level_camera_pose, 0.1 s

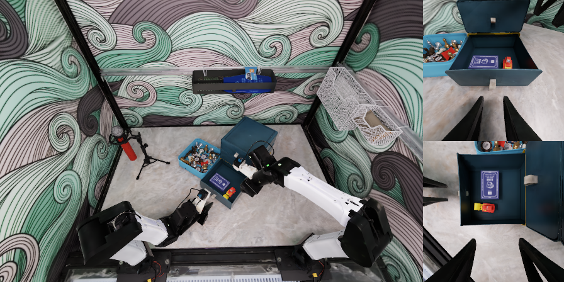R 145 733 393, -31 91 27, 64 -1 77, 70. L -26 811 346, 57 43 70, 77 1 -63, 32. Camera 871, -1 76 65, 100 1 0
R536683348469591527564499577070 L494703337557543570577501437032

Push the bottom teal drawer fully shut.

R539682347468591526562500578070 L494703338557542571578500437032
